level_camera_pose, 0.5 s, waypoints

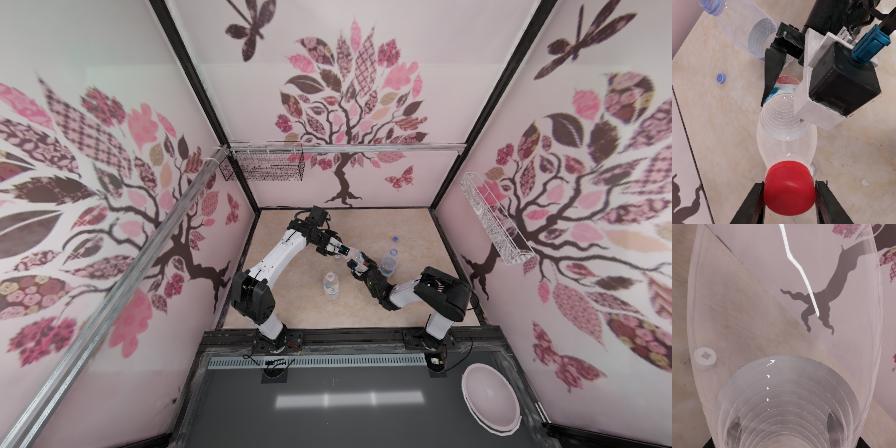R 99 781 441, -33 19 93, 69 -62 37, 59. L 8 675 428, 64 76 11, -44 48 -76, 31. Camera 894, -1 77 64, 100 1 0
R525695360467519593569438537059 L502669357564576511456548424031

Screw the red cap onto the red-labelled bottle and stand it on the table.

R525697360468521593568437538048 L501670357563577510455546423026
